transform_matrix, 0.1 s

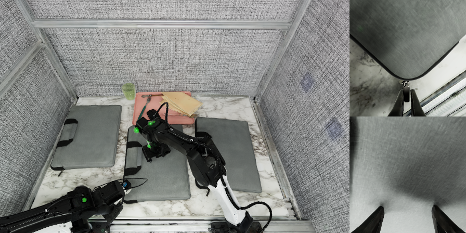R 306 30 51, -1 5 -100, 46 -89 -5, 65. L 89 186 25, 20 -17 -97, -65 -76 0, 7. Camera -116 -54 887, 63 0 -78, 0 -100 0
right matrix: 0.890 0.455 -0.006 0.306 0.455 -0.889 0.052 0.030 0.019 -0.048 -0.999 0.051; gripper: 0.065
left matrix: 0.736 -0.647 0.198 0.089 -0.625 -0.763 -0.165 0.186 0.258 -0.002 -0.966 0.025; gripper: 0.007

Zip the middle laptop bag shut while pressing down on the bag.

right matrix: 0.890 0.455 -0.006 0.305 0.455 -0.890 -0.001 0.024 -0.006 -0.002 -1.000 0.037
left matrix: 0.838 -0.496 0.229 0.091 -0.473 -0.868 -0.150 0.168 0.273 0.018 -0.962 0.021; gripper: 0.000
